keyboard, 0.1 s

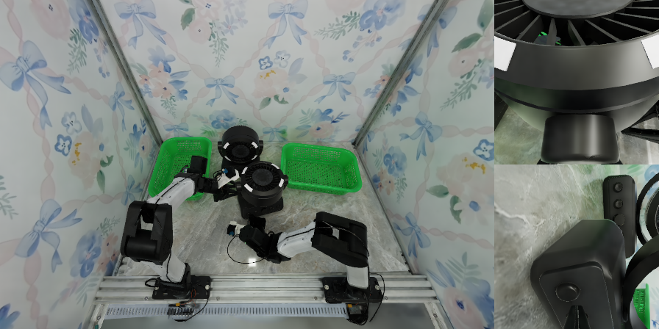R 22 830 376, -21 44 87, 10 -88 47, 0. L -44 723 447, 85 50 16, 18 0 -98, 35. Camera 882, 0 78 63, 100 0 0

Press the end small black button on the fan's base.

R> a1 f2 w2 L> x35
